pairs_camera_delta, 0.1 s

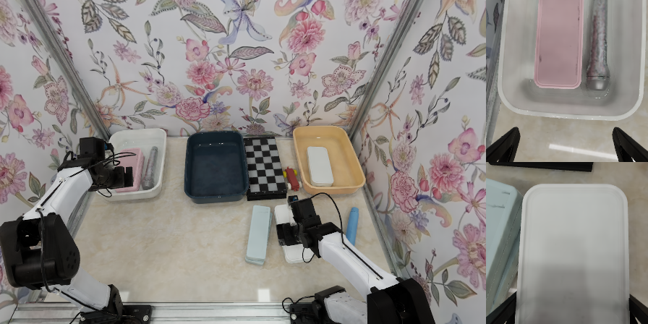R 170 235 884, -9 19 98, 98 -13 11, 88. L -436 68 901, -9 20 98, 99 -13 12, 92. Camera 888, 1 -64 -77

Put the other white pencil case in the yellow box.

R: position x=+1 y=-4 z=-4 rotation rx=+0.1 ry=-0.3 rz=-0.3 grip=-41 | L: position x=+0 y=+0 z=+0 rotation rx=+0.0 ry=-0.1 rz=+0.0 grip=+1
